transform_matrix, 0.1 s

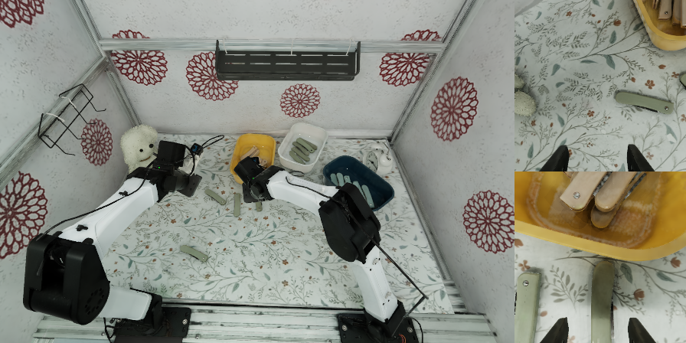R 401 29 54, 48 8 -87, 16 -99 0, 48. L 380 247 157, 62 -3 -78, -37 -89 -26, 45. Camera -102 6 792, 63 3 -77, 3 -100 -1
right matrix: 0.863 0.165 0.478 0.401 0.142 -0.986 0.084 0.029 0.486 -0.005 -0.874 0.054; gripper: 0.048
left matrix: 0.691 -0.367 0.622 0.380 -0.448 -0.893 -0.028 0.247 0.566 -0.260 -0.782 0.157; gripper: 0.045

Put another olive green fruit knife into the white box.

right matrix: 0.868 0.128 0.480 0.400 0.119 -0.992 0.048 0.026 0.482 0.015 -0.876 0.031
left matrix: 0.718 -0.407 0.565 0.365 -0.462 -0.886 -0.052 0.250 0.522 -0.223 -0.823 0.135; gripper: 0.046
